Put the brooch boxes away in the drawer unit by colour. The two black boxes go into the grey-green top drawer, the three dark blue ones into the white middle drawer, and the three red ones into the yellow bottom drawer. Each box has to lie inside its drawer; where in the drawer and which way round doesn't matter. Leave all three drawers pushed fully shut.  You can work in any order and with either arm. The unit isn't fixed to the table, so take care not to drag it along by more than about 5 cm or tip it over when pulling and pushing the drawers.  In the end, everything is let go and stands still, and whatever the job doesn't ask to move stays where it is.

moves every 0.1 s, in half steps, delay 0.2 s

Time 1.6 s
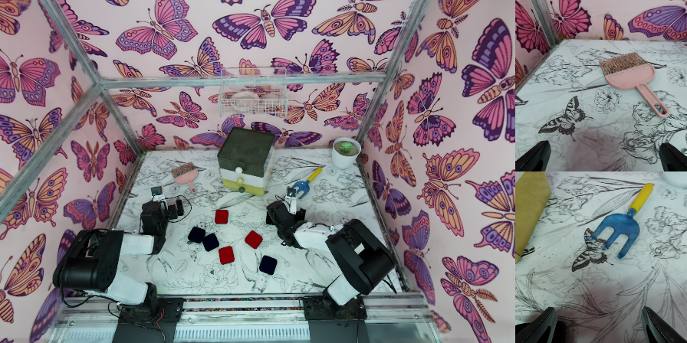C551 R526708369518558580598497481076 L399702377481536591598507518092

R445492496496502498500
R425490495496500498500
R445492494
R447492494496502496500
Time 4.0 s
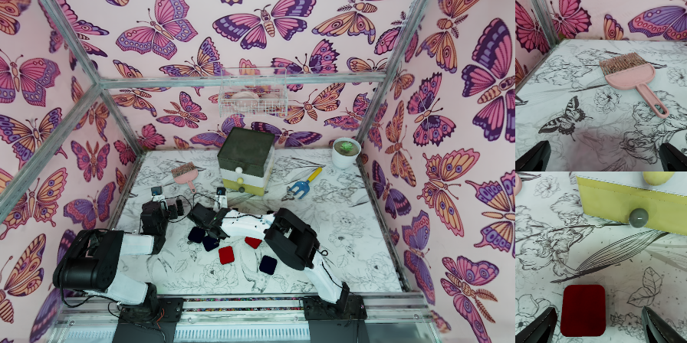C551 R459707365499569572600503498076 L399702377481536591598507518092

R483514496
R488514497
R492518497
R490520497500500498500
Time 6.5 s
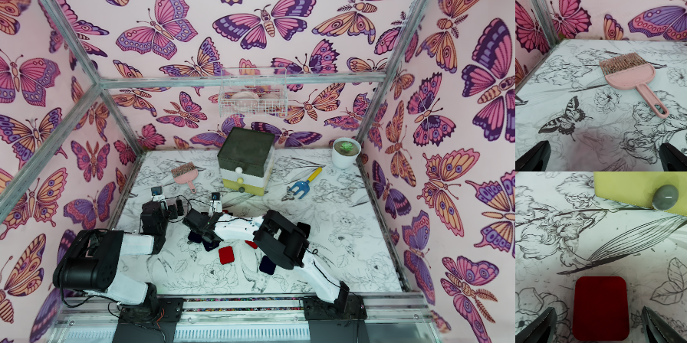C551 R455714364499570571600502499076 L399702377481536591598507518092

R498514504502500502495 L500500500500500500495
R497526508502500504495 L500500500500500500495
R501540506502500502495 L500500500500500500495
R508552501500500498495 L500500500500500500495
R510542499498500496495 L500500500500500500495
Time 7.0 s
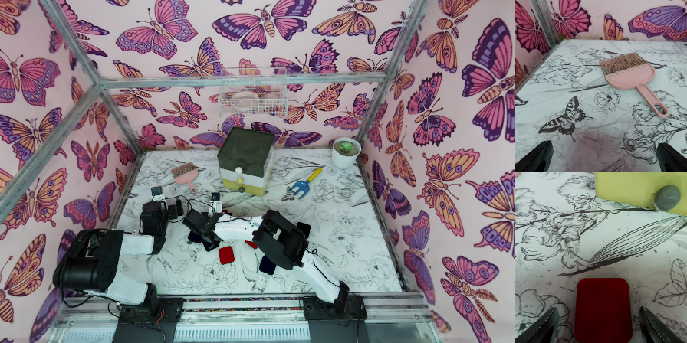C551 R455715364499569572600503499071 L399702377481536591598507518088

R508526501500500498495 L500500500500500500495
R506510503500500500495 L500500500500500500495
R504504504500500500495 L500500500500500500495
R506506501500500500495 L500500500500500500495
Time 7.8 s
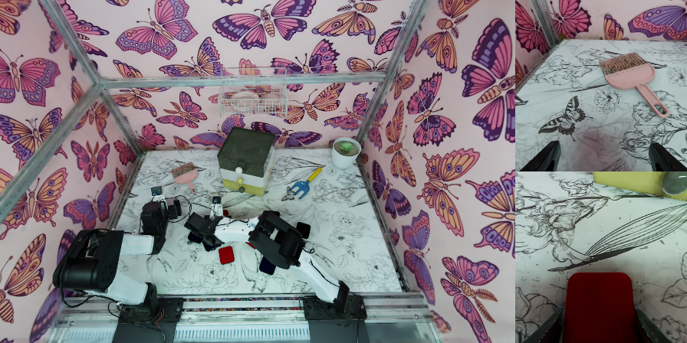C551 R455720364500569572600502499058 L399702377481536591598507518074

R498496500500498500495 L500500500500500500495
R506476497498500496495 L500500500500500500495
R513456492495500494495 L500500500500500500495
R522430485497502494507 L523502503502502500495
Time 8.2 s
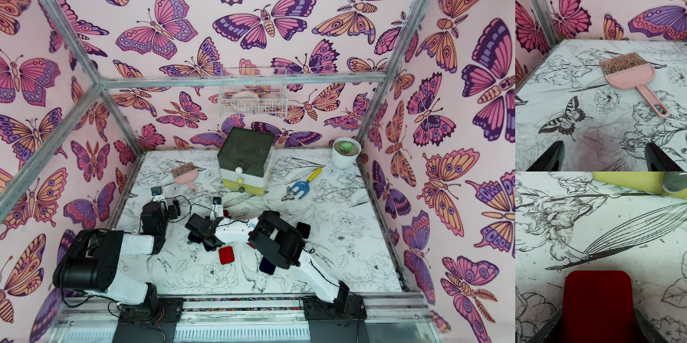C551 R456721364500569572600501499055 L399702377481536591598507518067

R530402480498504498500 L543502507502506498495
R522402483 L545502507504506498495
R532404480503508508500 L551502510504506498495
R545418473503510508500 L560502515506506497495
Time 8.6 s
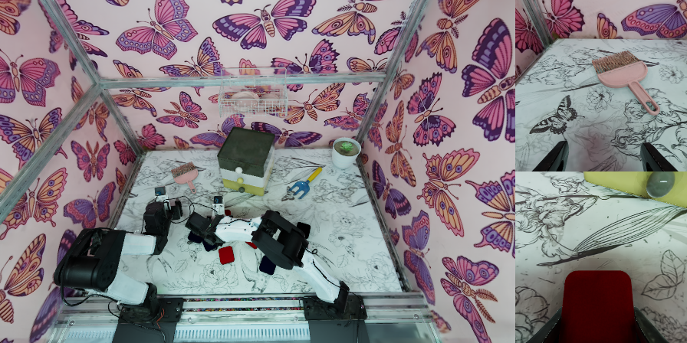C551 R459714362503571571600497499055 L406704377486537592599507512059

R556432465503512506500 L568502516506506495495
R564440460503512506500 L577500521506508495495
R563446456505512506500 L573494524507508495500
R567450454505512506500 L577496523507508495500
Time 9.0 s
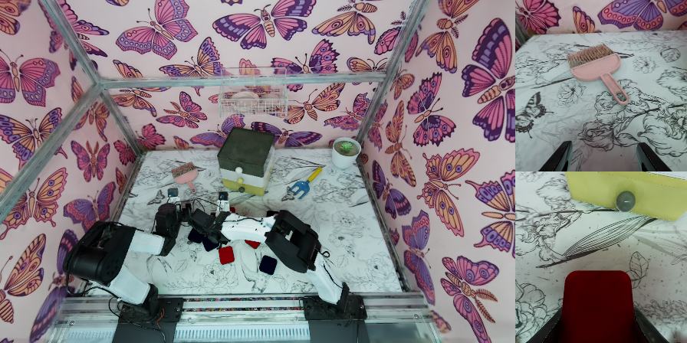C551 R466707359504571570600499495055 L416707378492539592600507505053

R546458466505510506500 L550494518507504495500
R549462468505510506500 L552496518506504495500
R556468465505510506500 L559496519506506495500
R571470456504512504500 L575500524506508495500
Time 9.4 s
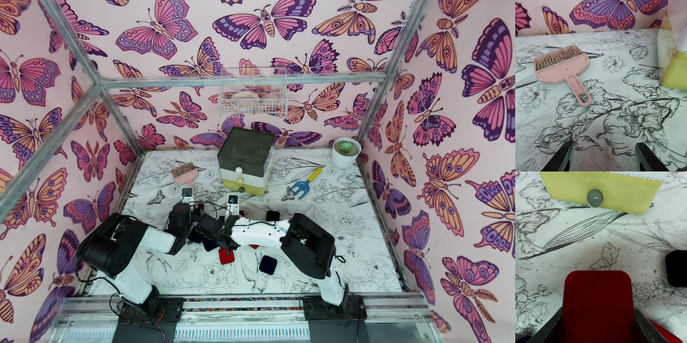C551 R475703353507571570600500491055 L429708379501539592600505497051

R550468466504510504500 L558498517506506495500
R548468466505510506500 L556500516504506496500
R558474463504510504500 L560500517504506496500
R575478453504512502500 L577502521504510496500
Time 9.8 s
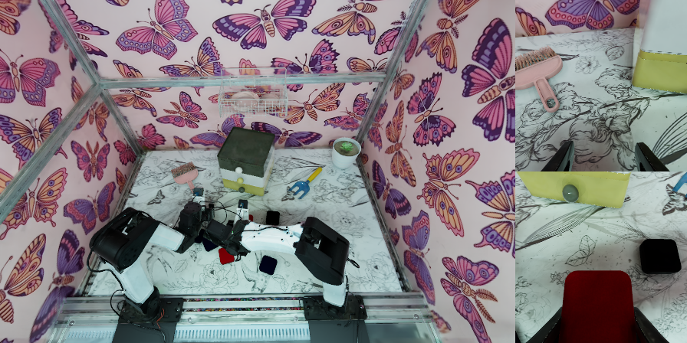C551 R483702348509571570599500487055 L440710380508539592599505490051

R555474468504510504500 L560502515504506496500
R553474468504510504500 L556506514502506496500
R560480465504510502500 L560508513502506496500
R575482455504512500500 L577510519502510496500
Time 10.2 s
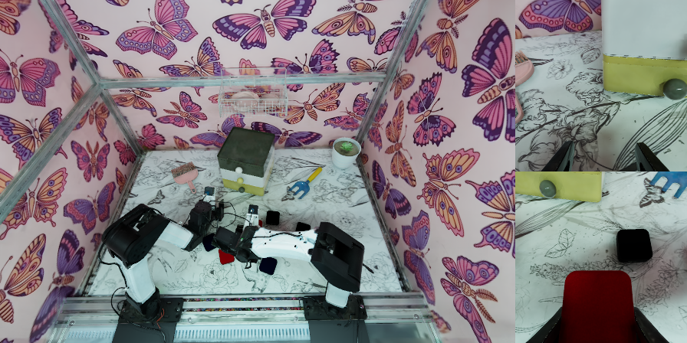C551 R492700342511571570599501483055 L452711382516539591598503482051

R559480467504510500500 L558506513502508498500
R559480467504510502500 L558508515500508498500
R564482464504510500500 L563512519498508498500
R576484457504510498500 L575518522498510498500
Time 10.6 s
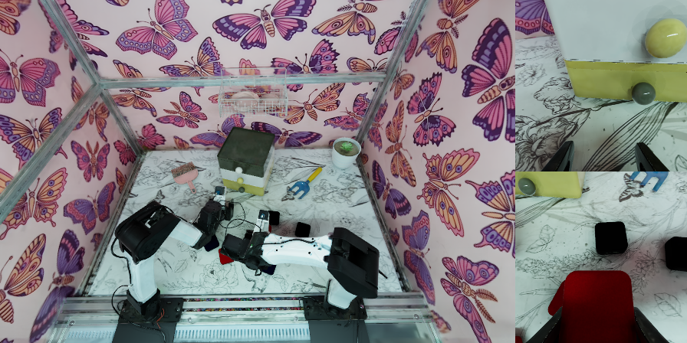C551 R500700336514571569598501480055 L462712384521538590597502476051

R555482472504510500500 L556518514496508498500
R552484476504510500500 L538518518496506500500
R550486476504510498500 L524516530
R551486474504508496500 L522514538
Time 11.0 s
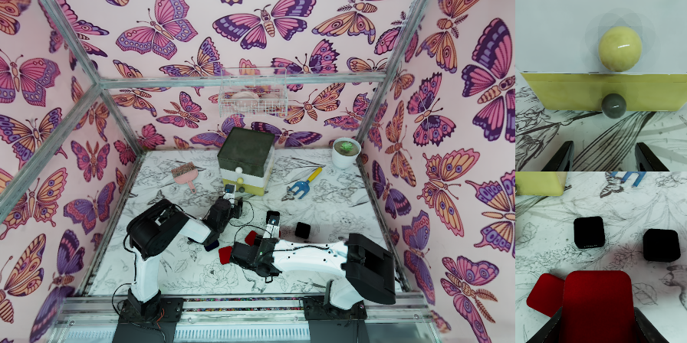C551 R508699331516571569597502476055 L472713386526537589596501471051

R548484476504506498500 L518516536
R538486484504506498500 L509516525
R535486486504504498500 L503514524
R527486489 L499512522
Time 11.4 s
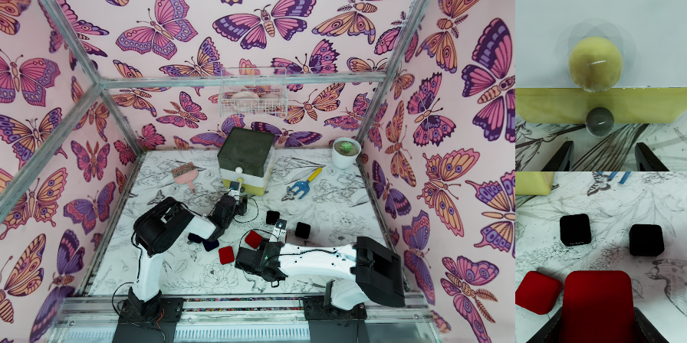C551 R513699328517571568596502473055 L476714390528537589595501470051

R527488489 L499508526
R527488489 L499510526
R529488489 L499510526498500500500
R529488489504504496500 L499512524
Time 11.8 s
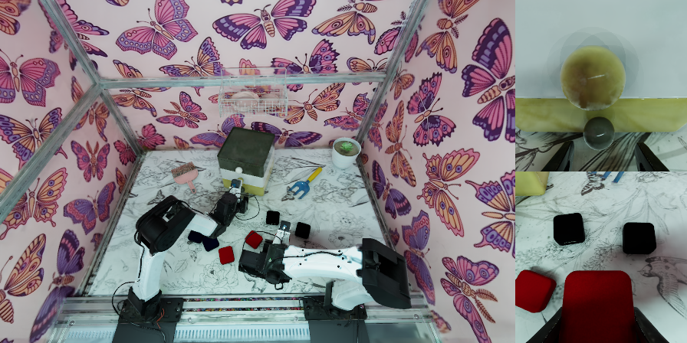C551 R516699326518571568596503472055 L477714394528537589595500470051

R523486491 L498512518
R519488494 L498510514
R518488496 L497510510
R516488498 L497510508
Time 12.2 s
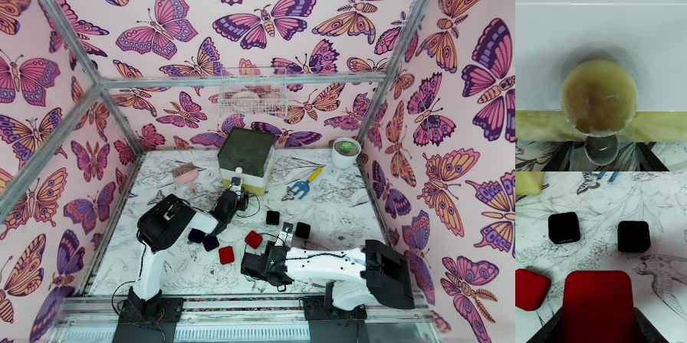C551 R518699325518571568596503471055 L477714396528537589595500470051

R514488498 L497510508
R514488498 L497510508
R512488499 L497508508
R508490499 L496504504
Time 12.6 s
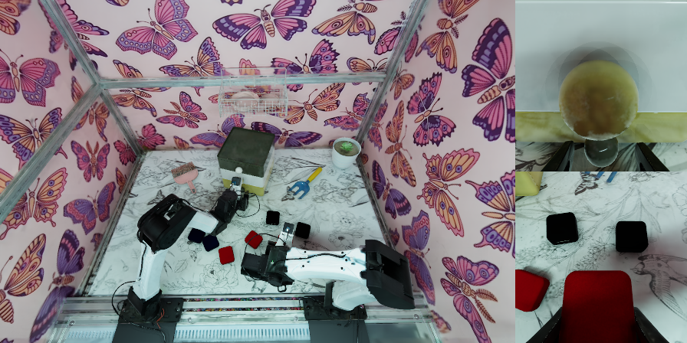C551 R518699325519570568596502471055 L477715396528537589595500470051

R504494500
hold
hold
hold
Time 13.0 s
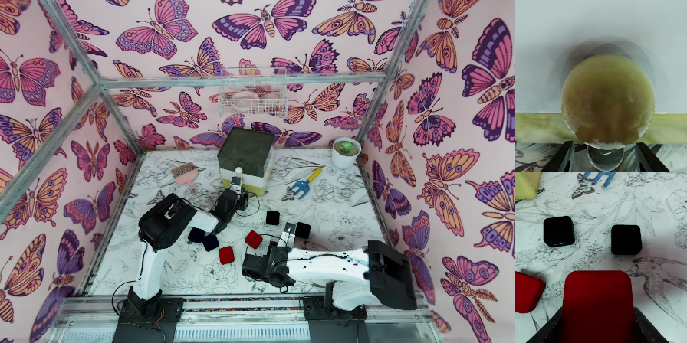C551 R520698325520569569596501471055 L477715397527538588596501471051

hold
L502500502502498498492
L505500506502498498492
L505500506502500498484
L504498504502500498484
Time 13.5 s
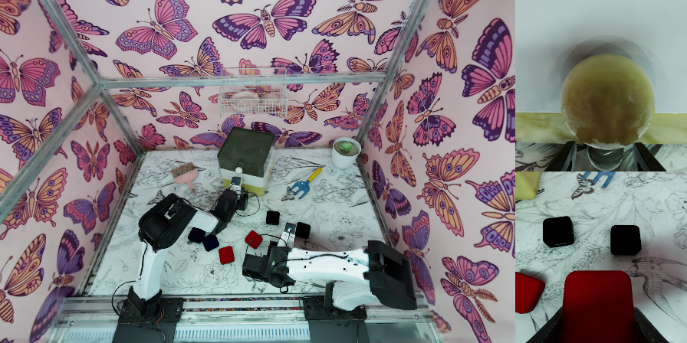C551 R520698324521569569596501471055 L477716397527538588596501470046

L502496500502500498484
L502496500502500498484
L502496500502500498484
L502496500502500498492
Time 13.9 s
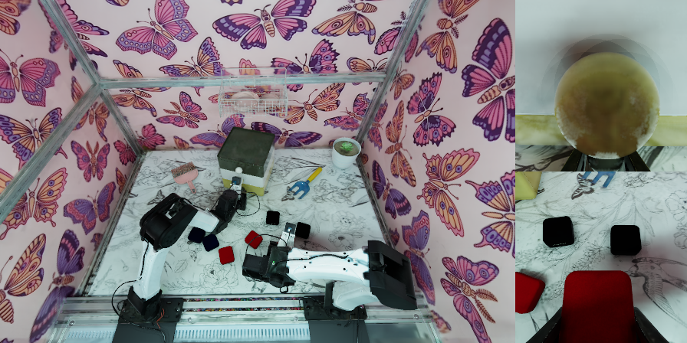C551 R520698324521569569596501471055 L477716397527538588596501471029

L502496500502500498492
L502496500502500498492
L499498478498500498490
L497500458494500501490
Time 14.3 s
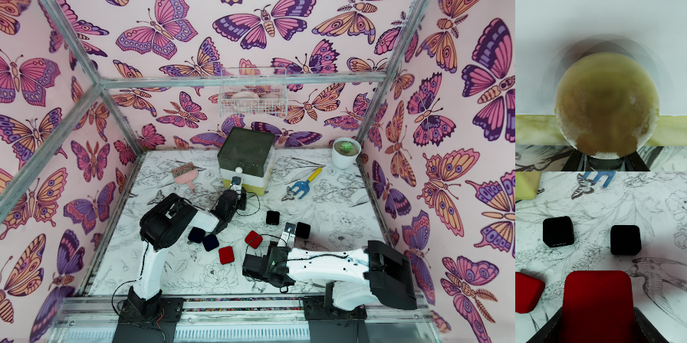C551 R520698324521569569596501471055 L477716397527538588596501471029

L488502429488500501490
L476504410484498504490
L479502424484498504490
L479504422482500504490
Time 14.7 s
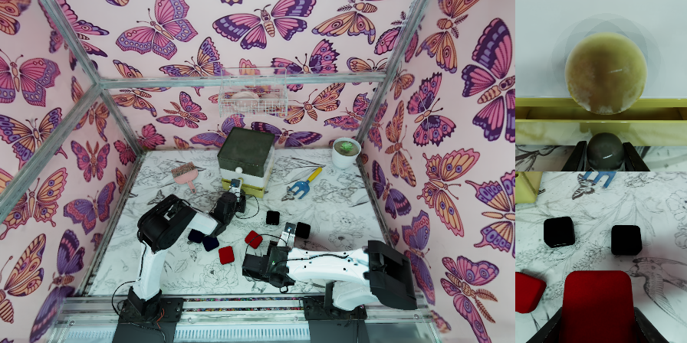C551 R520697325520569569596501471055 L475716393527539588596501471029

L477504418481500506490
L477504422483500506490
L475504418481500506490
L475504422483500506490
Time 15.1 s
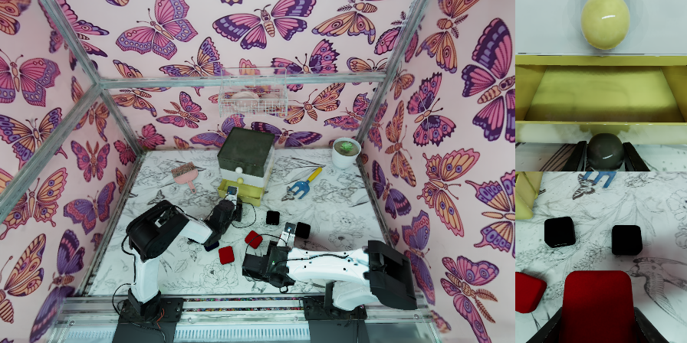C551 R520697325520569569596502471055 L472716380526545585596500471029

L477504422483500506490
L480504430485500506490
L481504440487500506490
L484504446489500505490
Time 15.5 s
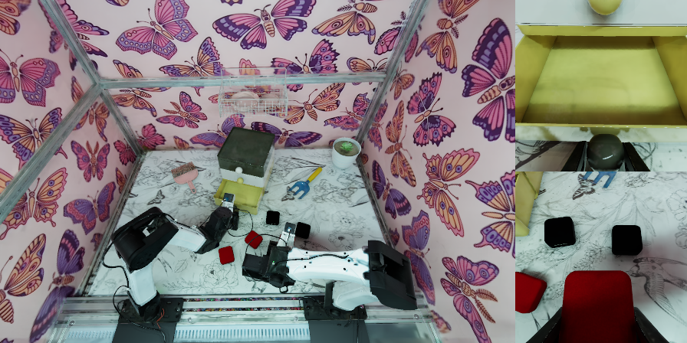C551 R520697325520569569596502471055 L469716372525550583596500471029

L485504453491502505490
L487504461491502505490
L490502463492502503490
L490500463492502503490
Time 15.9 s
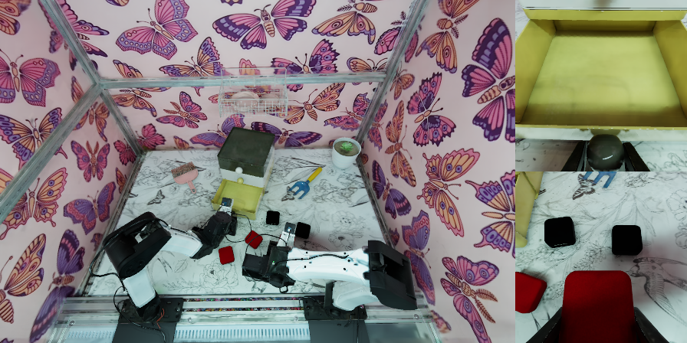C551 R520697325520569569596502471055 L468716366524553581596500472029

L490500463492502503490
L492498463492502503490
L494498466494504503490
L495498472496504502490
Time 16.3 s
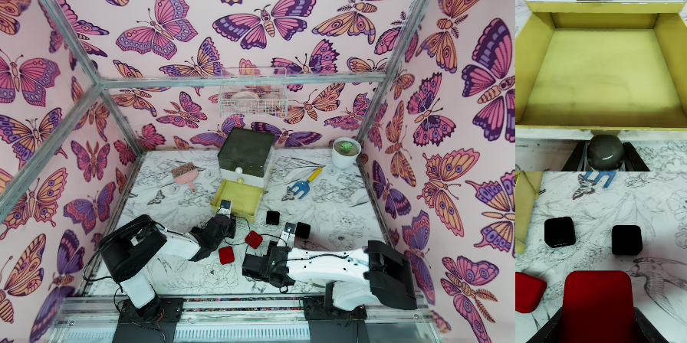C551 R520697325520569569596502471055 L467716363524555580596500472029

L496498478
L496498482
L496498482
L496498482
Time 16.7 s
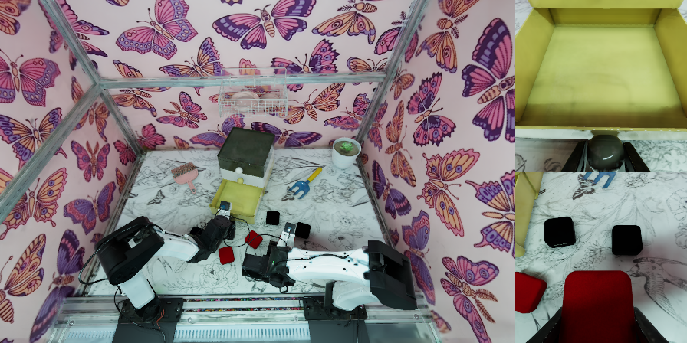C551 R520697325520569569596502471055 L466716362524555580596500472029

L498498486
L501498492
L502500496
hold
